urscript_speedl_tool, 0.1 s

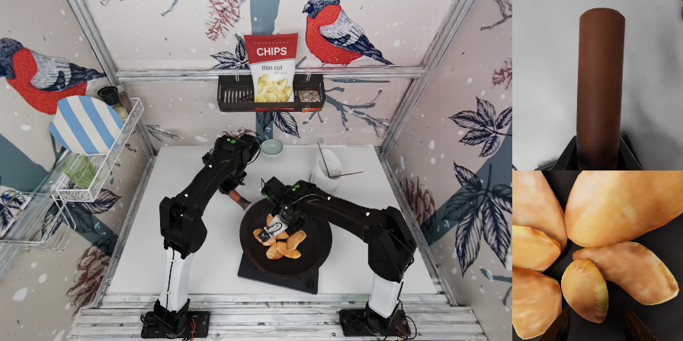R 99 783 408, 1 98 20, -60 -15 78, 47. L -115 701 510, -29 94 20, 60 2 80, 31. Camera 884, -1 77 64, 100 1 0

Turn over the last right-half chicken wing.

speedl(in_tool([0.000, 0.000, 0.000, 0.00, 0.00, 0.00]), a=5) # right
rq_move(123) # right
speedl(in_tool([0.000, 0.000, 0.000, 0.00, 0.00, 0.00]), a=5) # left
rq_move(185) # left
